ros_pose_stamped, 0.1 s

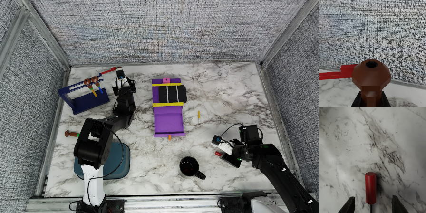R 212 -242 50, 19 29 -94, 86 -52 2, 44. L 581 230 146, 96 27 -4, 27 -96 -2, 19. Camera 32 49 914, 44 -1 -90, -2 -100 0
right_pose: {position: {x: 0.2125, y: -0.2418, z: 0.0501}, orientation: {x: -0.857, y: -0.484, z: -0.159, w: 0.081}}
right_gripper: {position: 0.0437}
left_pose: {position: {x: 0.5812, y: 0.2297, z: 0.1457}, orientation: {x: -0.714, y: -0.090, z: -0.686, w: 0.103}}
left_gripper: {position: 0.0195}

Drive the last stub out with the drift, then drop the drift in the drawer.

right_pose: {position: {x: 0.2051, y: -0.2417, z: 0.0452}, orientation: {x: -0.857, y: -0.488, z: -0.145, w: 0.084}}
right_gripper: {position: 0.0443}
left_pose: {position: {x: 0.5770, y: 0.2539, z: 0.1391}, orientation: {x: -0.695, y: -0.156, z: -0.686, w: 0.150}}
left_gripper: {position: 0.0000}
